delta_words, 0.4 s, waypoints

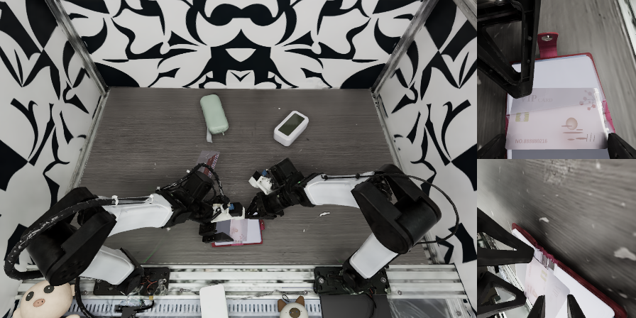R 43 808 279, -72 67 -17, 64 74 17, 18. L -19 807 249, 69 72 -7, -6 -4 -100, 84. Camera 839, 1 86 51, 100 -1 0

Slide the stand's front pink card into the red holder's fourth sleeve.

R right 17 down 3 near 28 tipnear 1 ccw 2 tipright 1 open 1 L left 8 down 2 near 3 tipaway 1 ccw 5 tipleft 1 close 4
